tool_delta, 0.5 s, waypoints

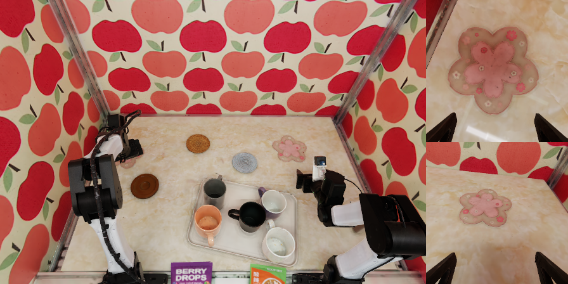R 396 807 511, 3 39 92, 99 -11 2, 92. L -335 814 583, -17 90 40, 91 -1 41, 87. Camera 879, 2 78 63, 100 -2 0

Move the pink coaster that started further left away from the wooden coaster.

R500500500 L498497507501500500499
